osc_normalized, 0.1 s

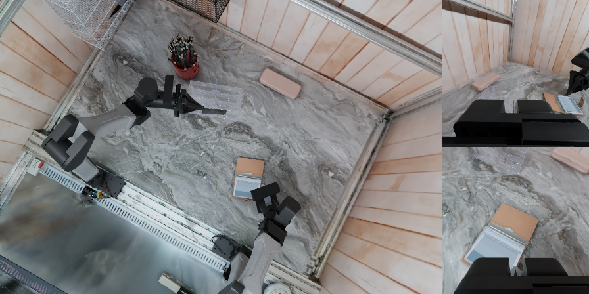R 238 -268 24, 50 52 -69, 73 -68 2, 0. L 398 65 140, 41 -90 -13, -90 -43 10, 0. Camera 188 -124 1182, 12 6 -99, 47 -88 0

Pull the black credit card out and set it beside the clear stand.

[0.000, 0.000, 0.000, -0.003, 0.007, 0.000, 1.00, 0.027, 0.057, 0.018, 0.003, -0.051, 0.010, 1.00]
